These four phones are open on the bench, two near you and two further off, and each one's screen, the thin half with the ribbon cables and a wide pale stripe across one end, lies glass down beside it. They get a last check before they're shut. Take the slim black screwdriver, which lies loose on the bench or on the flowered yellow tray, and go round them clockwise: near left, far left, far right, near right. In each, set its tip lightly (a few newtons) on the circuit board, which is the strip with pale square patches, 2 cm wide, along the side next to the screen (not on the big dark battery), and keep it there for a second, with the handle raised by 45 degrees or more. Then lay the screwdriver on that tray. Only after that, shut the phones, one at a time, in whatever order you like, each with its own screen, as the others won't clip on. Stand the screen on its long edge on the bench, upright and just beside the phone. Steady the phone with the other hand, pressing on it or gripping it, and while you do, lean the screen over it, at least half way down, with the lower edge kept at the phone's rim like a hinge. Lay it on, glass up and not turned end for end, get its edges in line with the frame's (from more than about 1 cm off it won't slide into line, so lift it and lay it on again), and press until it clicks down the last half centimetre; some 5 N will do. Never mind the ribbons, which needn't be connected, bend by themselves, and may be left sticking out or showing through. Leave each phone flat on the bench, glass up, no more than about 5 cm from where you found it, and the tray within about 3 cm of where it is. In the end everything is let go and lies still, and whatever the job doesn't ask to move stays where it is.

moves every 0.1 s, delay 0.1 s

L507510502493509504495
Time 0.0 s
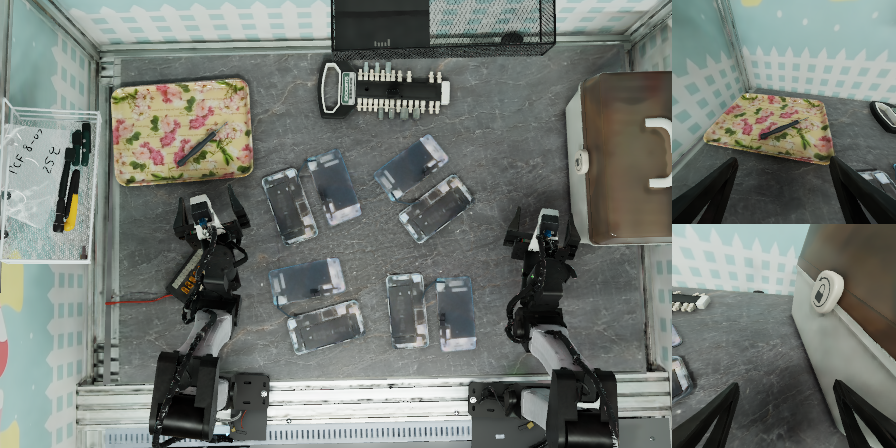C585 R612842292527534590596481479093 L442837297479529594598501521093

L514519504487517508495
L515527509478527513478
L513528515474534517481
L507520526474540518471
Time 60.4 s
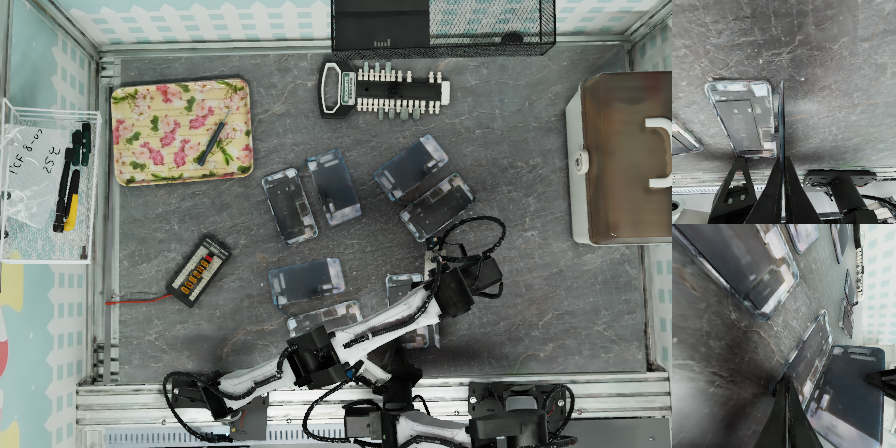C585 R534862225505562578539427556000 L555846241508599486600492504002

R506521488489501497500 L492511500499499506498
R506521488489501497500 L492509500500499506498
R506521488489501497500 L492509500500499505498
R506521488489501497500 L492509500500499505498
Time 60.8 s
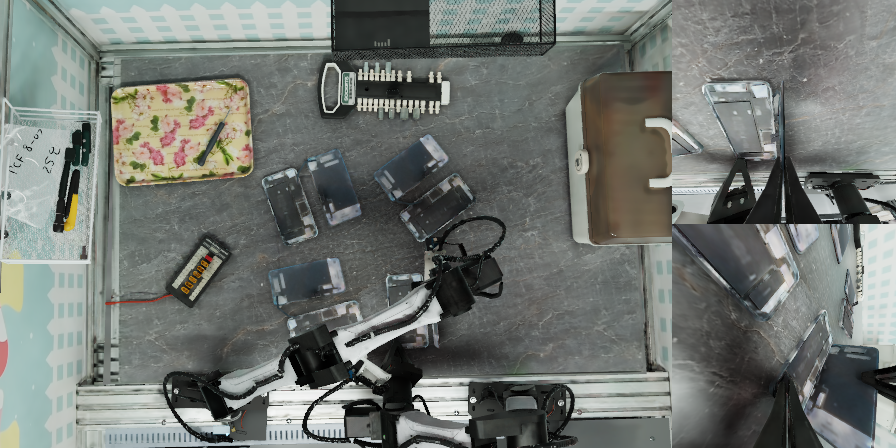C585 R534862225505562578539427556000 L555847241507599486600493504002

R506521488489501497500 L492509500500499505498
R506521488489501497500 L492509500500499505498
R506521488489501497500 L492509500500499505498
R506520488489501497500 L492509500500499505498
R506521488489501497500 L492509500500499505498
R506521488489501497500 L506504505502500495498
R506521488489501497500 L520500510505501485498
R506521488489501497500 L520489510506501476498
R506521488489501497500 L519477510507502470498
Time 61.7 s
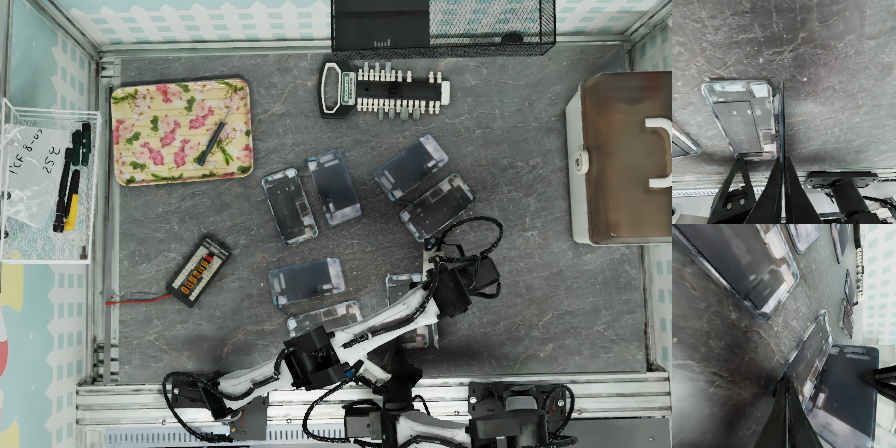C585 R534862225505562578539427556000 L555847241511598486599489504002

R506521488489501497500 L518468511508502463498
R506521488489501497500 L519459512509503458498
R506521488489501497500 L515456514510503456498
R506521488489501497500 L513453515510504454498
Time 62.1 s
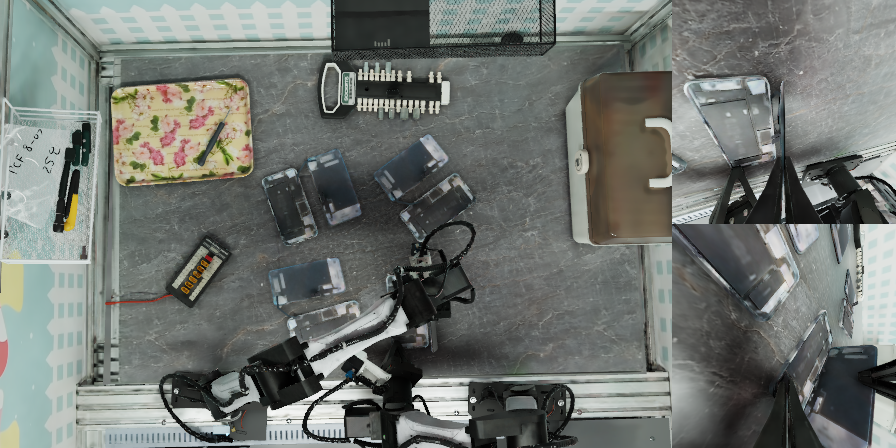C585 R534862225505562578539427556000 L552848239532594488595468503002

R506521488489501497500 L514451515511504452498
R506521488489501497500 L515449514511505451498
R506521488489501497500 L516448513512505451498
R506521488489501497500 L516445512513506450498
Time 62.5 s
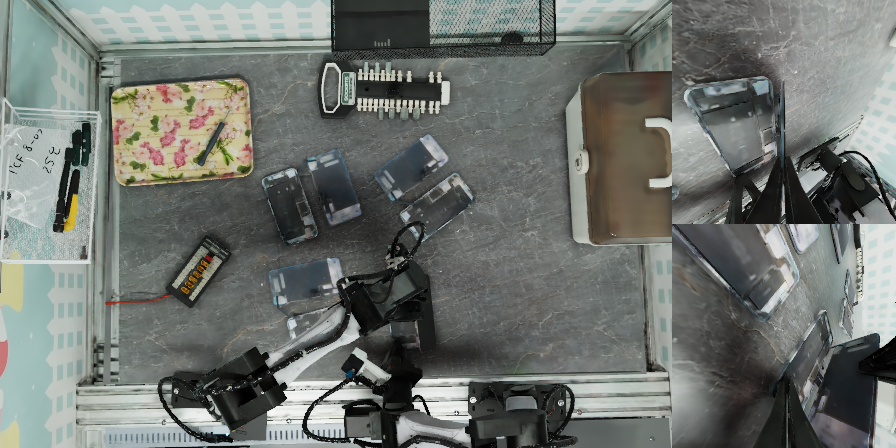C585 R534862225505562578539427556000 L547847239560580490580440503002

R506521488489501497500 L510451511513505455498
R506520488489501497500 L504457509512504460498
R506521488489501497500 L500463508509503469498
R506521488489501497500 L497468506508503477498
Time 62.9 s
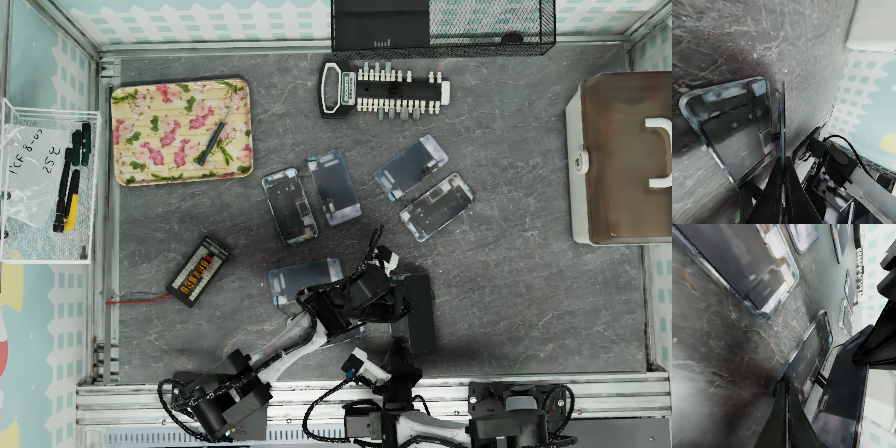C585 R534862225505562578539427556000 L542849239579561491561421501002

R506521488489501497500 L499468508507501482498
R506521488489501497500 L499471509507500485498
R506521488489501497500 L499482508505499490498
R506521488489501497500 L499493507503499494498
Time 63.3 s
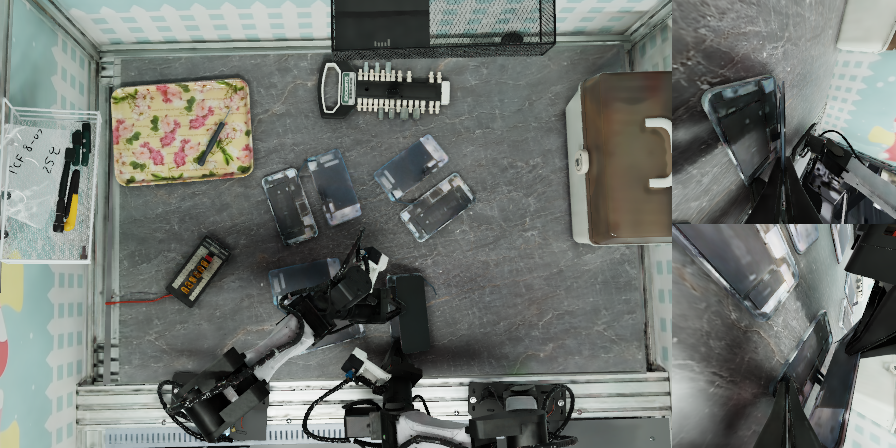C585 R534862225505562578539427556000 L539850238583555492555417502002

R506521488489501497500 L502495507502499495498
R506521488489501497500 L503497507502500496498
R506521488489501497500 L502496506501500496498
R506521488489501497500 L501495506501499497498
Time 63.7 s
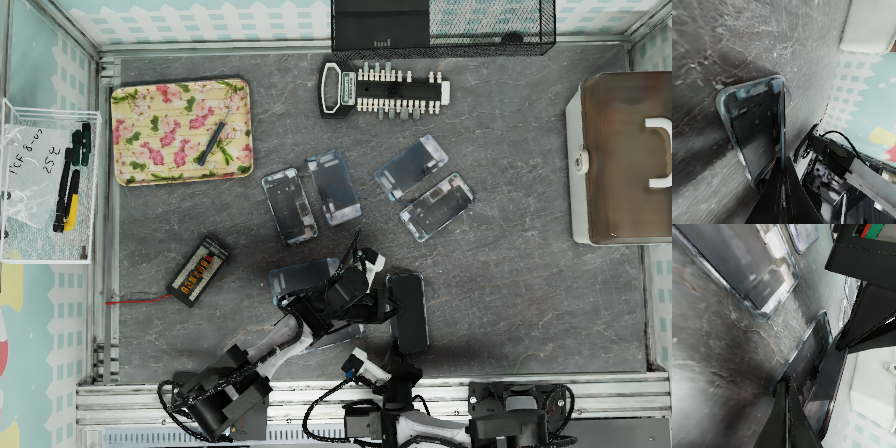C585 R534862225505562578539427556000 L538852239583554492555416502002

R506521488489501497500 L500495505
R506521488489501497500 L500495505
R506521488489501497500 L500495505
R506521488489501497500 L500495505
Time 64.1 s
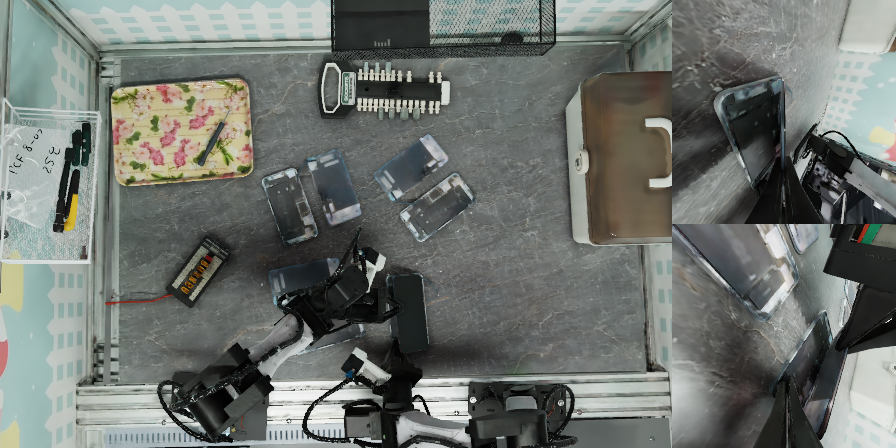C585 R534862225505562578539427556000 L538852239584554492554416502002

R506521488489501497500 L500495505
R506521488489501497500 L500495504
R506521488489501497500 L501495503
R506521488489501497500 L501495502
R506521488489501497500 L502495501
